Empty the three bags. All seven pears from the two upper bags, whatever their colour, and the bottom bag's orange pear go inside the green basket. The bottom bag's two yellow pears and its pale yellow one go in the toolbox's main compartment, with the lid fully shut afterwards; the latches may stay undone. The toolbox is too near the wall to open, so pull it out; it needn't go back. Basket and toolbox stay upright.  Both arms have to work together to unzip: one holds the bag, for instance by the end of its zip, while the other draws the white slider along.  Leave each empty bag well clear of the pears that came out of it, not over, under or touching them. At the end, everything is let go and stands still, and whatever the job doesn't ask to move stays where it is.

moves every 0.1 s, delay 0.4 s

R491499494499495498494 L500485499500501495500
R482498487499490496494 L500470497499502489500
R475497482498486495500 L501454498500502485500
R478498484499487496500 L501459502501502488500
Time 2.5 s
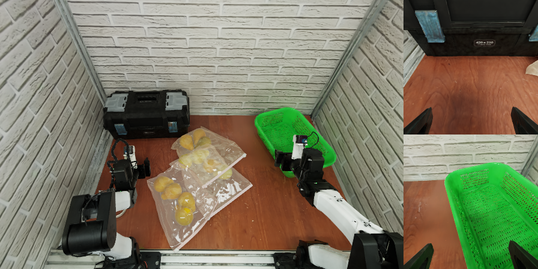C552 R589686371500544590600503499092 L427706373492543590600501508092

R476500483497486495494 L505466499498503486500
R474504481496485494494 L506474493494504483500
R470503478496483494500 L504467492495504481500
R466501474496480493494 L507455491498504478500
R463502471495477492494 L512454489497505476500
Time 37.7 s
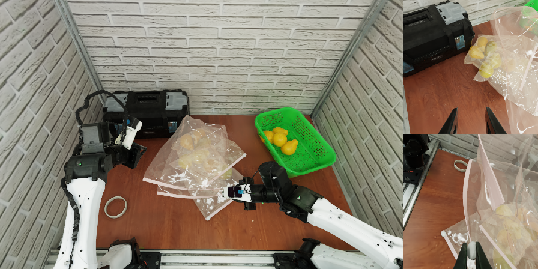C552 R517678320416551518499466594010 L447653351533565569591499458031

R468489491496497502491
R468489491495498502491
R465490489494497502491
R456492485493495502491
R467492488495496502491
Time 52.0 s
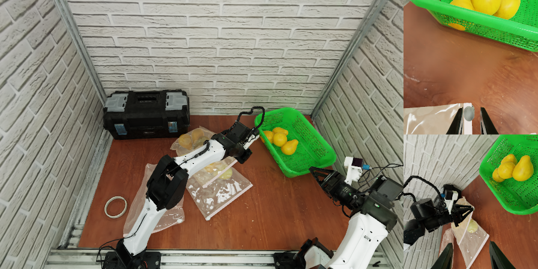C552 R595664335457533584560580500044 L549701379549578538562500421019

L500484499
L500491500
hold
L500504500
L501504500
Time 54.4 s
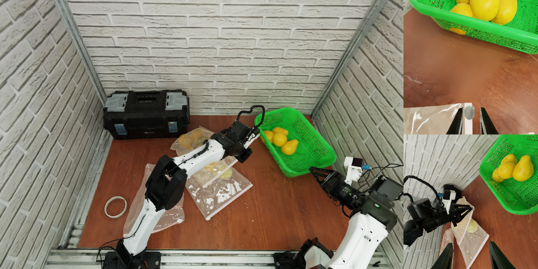C552 R595664335457533584560580500044 L549699379551576540561500421019

L499524500498500502500
L498521500
L498520499
L498520499
L498520499498499502481
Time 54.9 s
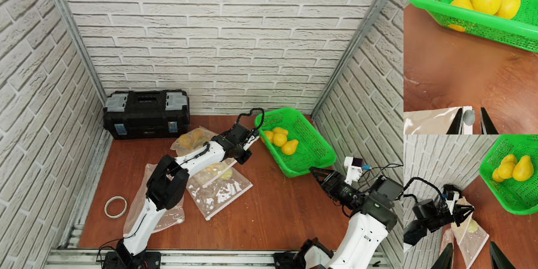C552 R595664335457533584560580500044 L549703379551577540561500421019

L498518499498499502481
L498513499498499501491
L498512499498500501492
L498512498498500502492
L497512498498500502492
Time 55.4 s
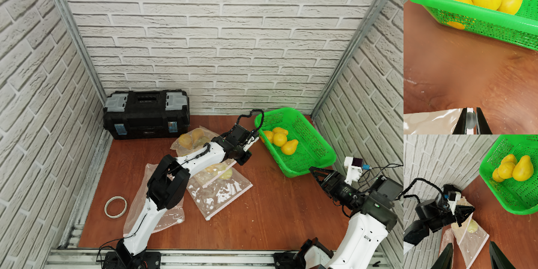C552 R595664335457533584560580500044 L549705379550577540561501421009

L498512498498500502492
L498511498498500502492
L497511498497500502492
L497510498497500502492
L497510498497500502492
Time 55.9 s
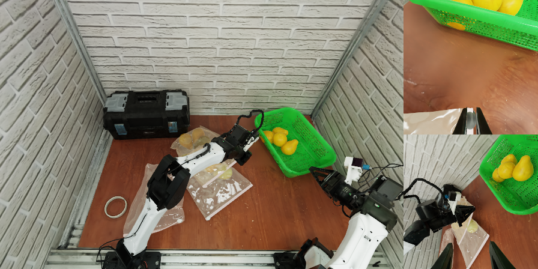C552 R595664335457533584560580500044 L549705380551576540561501421009

L497510498497500502492
L497510498497500502492
L497510497497500502491
L497510497497500502492
L497510498497500502492
L497510497497500502492
L497510497497500502492
L501496492500500505492
L506483486504500507492
L507478485505500508492
L507463484507500508492
L508446485510500507492
L506435490513500506491
L503425493515500504491
L498422492515501504491
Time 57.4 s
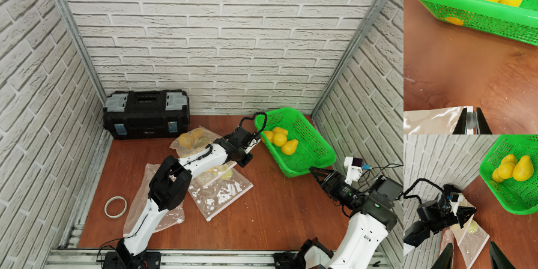C552 R595664335457533584560580500044 L550707377546579540561505421009

L495425492514501503491
L493428487513507499491
L491429482512512494491
L490431477511517490491
L495431475510521484491
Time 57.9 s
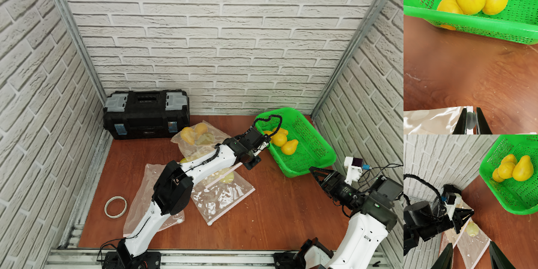C552 R595664335457533584560580500044 L553698371539581544558516420009

L502432476510524481491
L503435477510525479491
R486501504501494499500 L504436482510523480491
R472503509501489499500 L505437483510522480491
R462504513500485499500 L506436484510520481491
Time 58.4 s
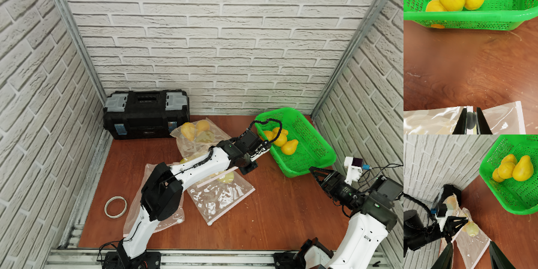C552 R595664335457533584560580500044 L549694362544581538545517412010

R462508515499486500500 L505437483510519481491
R466510518498488500500 L503438482510519481491
R468510518498490500500 L503439482510518481491
R468511520499490499500 L502439482510519482491
R468510520499490499500 L502440482510519482491
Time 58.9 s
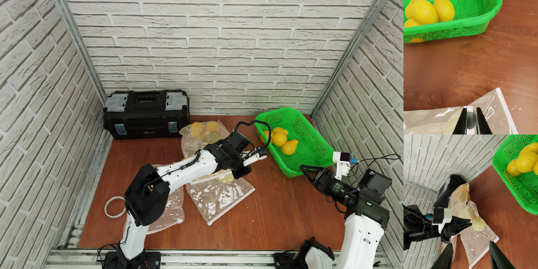C552 R584663337445531577560579511044 L547691354561575524525511404009

R469510520500490499500 L502440483510518482491
R480507516500495499500 L502443486510514484491
R484505514501496498500 L503445491511510485491
R486504512502496498500 L504446495511507487491
R484504511501495498500 L503447498511505488491
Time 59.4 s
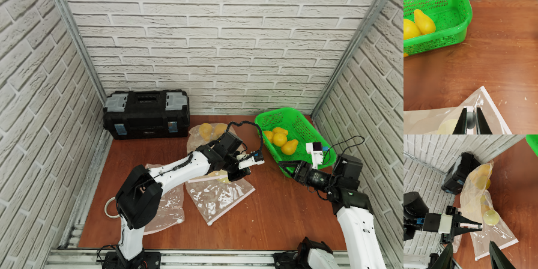C552 R568665343428532562556580523044 L546689347572569510507507400009

R486501511502496498500 L503447500511503489491
R489498510503497498500 L503448501510503489491
R491497509503498499500 L502451501510502490492
R493498508503499499500 L503459502508501491492
R492498508502499499500 L503471502506501494492
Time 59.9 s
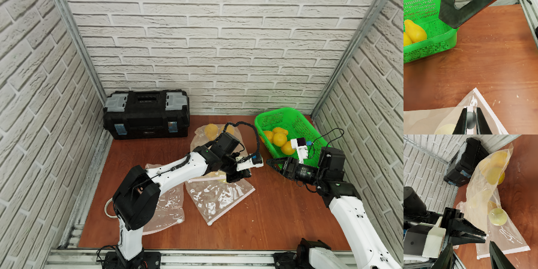C552 R560668346422533553553580527044 L546688344575566504499506400009

R492498508502498499500 L502486502503500497492
R493499508
R496498507 L499505500
R498498505 L499506499
R499498505 L499505499
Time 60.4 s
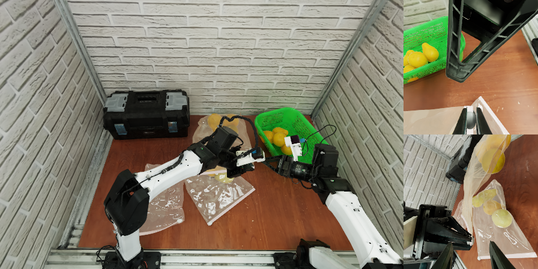C552 R556668348419533550552580531044 L546674344581558508498516401009

R500499505 L499505500
R500499505 L499505500
R500499504 L499505499
R500499502 L499505500
L499505500
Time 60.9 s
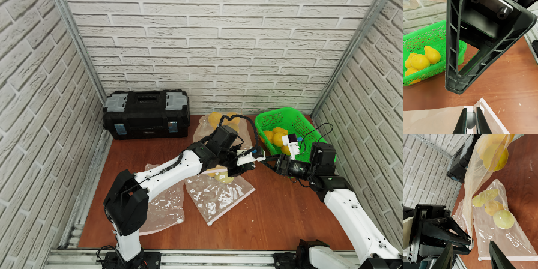C552 R554668348419532548551580532044 L547674345582557508498517401009

L499505499
L499505499
L499505500
L499505499
L499504499
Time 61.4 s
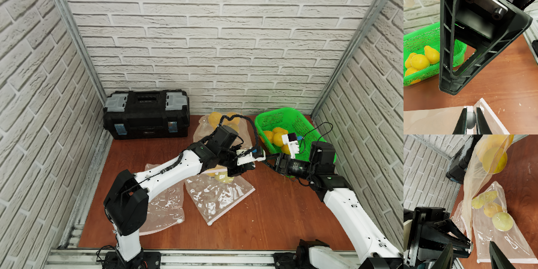C552 R554667350420533550552579533044 L547674345582557508498517401009

L499504499
L500503499
L500502499
hold
hold
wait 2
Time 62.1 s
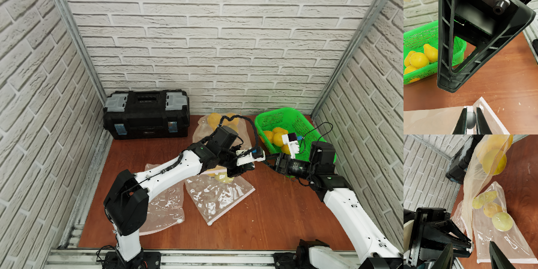C552 R554667350420533550552579533044 L546674345581558508499516401009

R489504508
R478508515
R471512523
R472513528501502499500
R485508523502504499463
R494502515502504500463
R501496510503504500482 L502498502
R501494507504502501500 L501498501
R501495506504502500500
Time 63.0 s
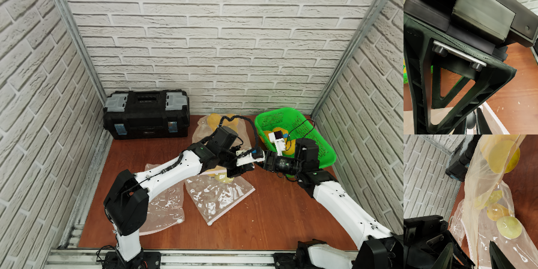C552 R544672354418534546551579533035 L546675344581558508499515401009

R501495506504502500500
R501495506503502500500 L486506501500499507491
R501496504 L472513502499498515491
R501496504 L471514500499498515491
R501497503 L461519499498497520491
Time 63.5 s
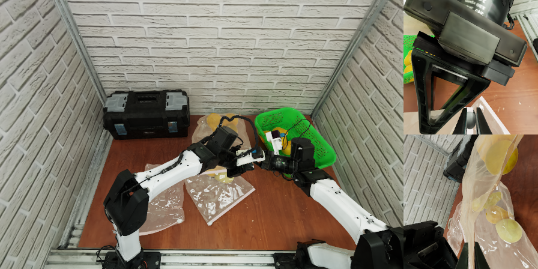C552 R543673356419534547552579532007 L546675345581558509499516401009

L451526499498496525491
L455526498497496523491
L448529499497495526491
L442533499497494528491
L447531499497494526491
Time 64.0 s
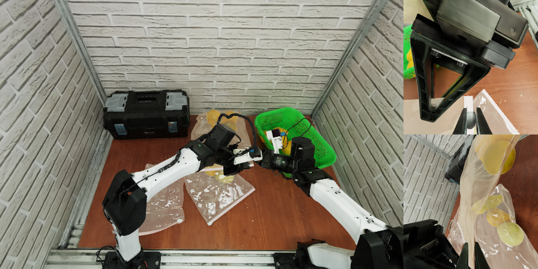C552 R543671357419533549551579532007 L542675346577563510498518402009

L441535499497494528491
L436538499497493531491
L441537498496493529491
L436539498496493531491
R499499498 L431541498496492533491
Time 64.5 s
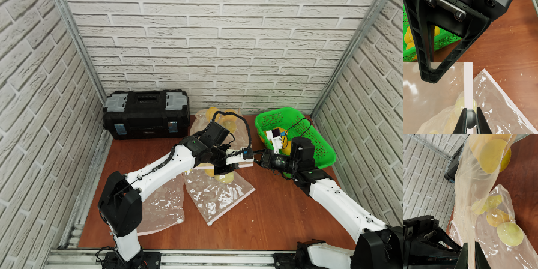C552 R543671357419533549552579532008 L532678347568573512497519402009

R499498499 L436538497495493530491
R499497498 L432540496495493528491
R499497498 L428542496495493525491
R498496498 L437537495495494522491
R498495499501498502500 L448532495495494520491
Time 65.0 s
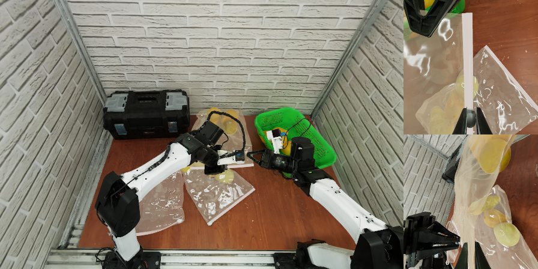C552 R544672358421534550554578532008 L521682349554582515496520402010

R498495499501498503500 L448533495495495519491
R498495499501498503500 L439537496495495517491
R498495499 L442533495495496516491
R498496500501499505500 L453521493495497510491
R500498500500499507500 L467508491495499503491
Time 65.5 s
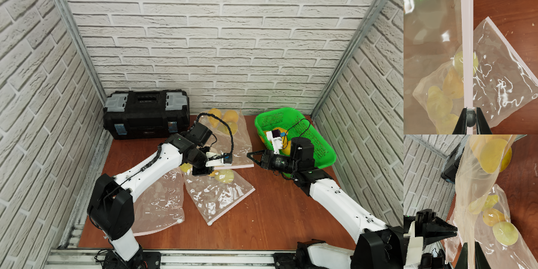C552 R544673357421535550555577532008 L509687350546587516497520402010

R500500500499499509500 L472501488495500497491
R501505499498499509500 L478497486494501494491
R503511499496500509500 L481494485494502491491
R505515501496501508500 L482489484494502488491
R507515501496501508500 L483485484494502486491
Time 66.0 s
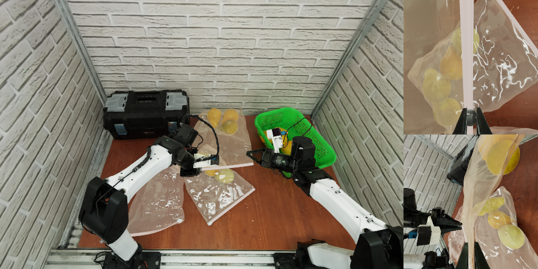C552 R543669357417529548549579536007 L497691352544588517498520402009

R508514502496501508500 L485483485494503484491
R510514502496502508500 L487481485494503483491
R511516503496502508500 L488480484493503482491
R512516503496502508500 L489478483493503481491
R512515503498502508500 L491476482493504479491
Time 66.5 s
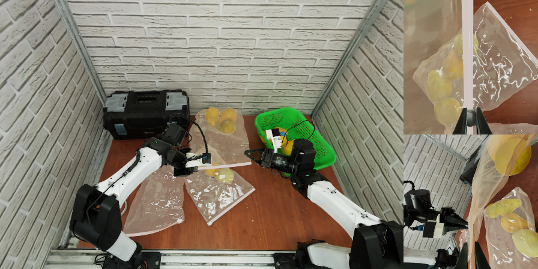C552 R540667356412517544536585539008 L494688351555582516498521402009

R510514501498502507500 L495475481492504478491
R506515501497502508500 L501473481492505477491
R504515501495502505500 L505477483493504481491
R504516501494502505500 L506476483493504481491
R505515500494503505500 L507475483493504480492
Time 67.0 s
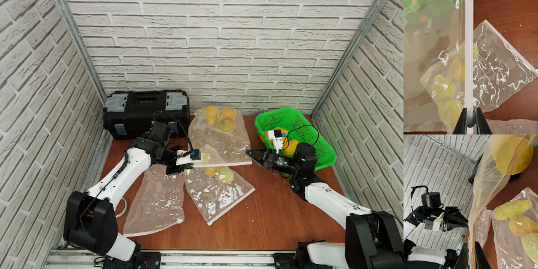C552 R542667357410506542525588540008 L490683350568572515498521402010

R505516501494503505500 L507473483494504479492
R505517501494503504500 L507476484494504481491
R505516501495503504500 L507476485494504482492
R506515501494503504500 L507475485494504481492
R505516501494503504500 L507474485494504480492
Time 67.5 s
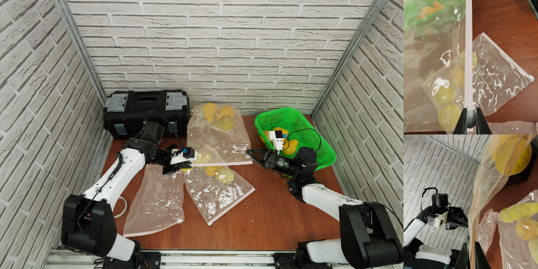C552 R542666357409498541517590541008 L489679349576564512498521402009

R504515501494503504500 L507474485494504480492
R504516502494503503500 L507476486494504483492
R504516502494504502500 L507478487494504485492
R503516501494504501500 L507480488494503486492
R503516501494504500500 L507480487494503486492
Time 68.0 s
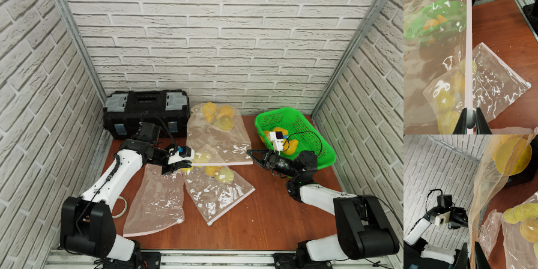C552 R542666357408493539511590541008 L489676348582557511499521402009

R502516501494503500500 L506481488494503487492
R502514503494503499500 L506481489494503488492
R502511503495503499500 L506480490495503488492
R501509503496502499500 L506481491496503489492
R501508503497502499500 L506483492497503490492
